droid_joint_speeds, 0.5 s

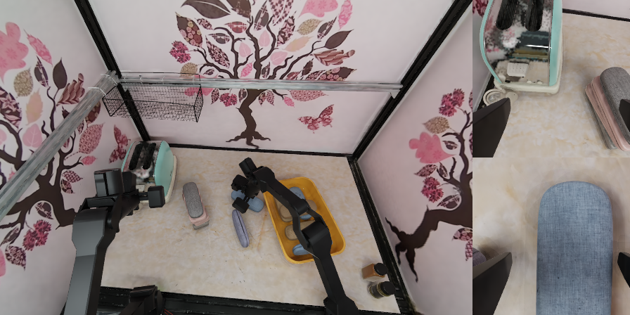R joints 34 137 118 -54 -10 -28, 427 14 40, 14 29 -95, 89 -46 -1, 85. L joints 10 62 76 -59 0 0, 285 353 291, 70 12 -70, 16 -99 0, 86. Camera -43 18 885, 64 4 -77, 6 -100 0

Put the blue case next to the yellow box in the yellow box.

[-0.01, -0.02, -0.05, 0.02, 0.00, -0.01, 0.01, 0.00, 0.00, 0.00, 0.00, 0.00, 0.00, 0.00]
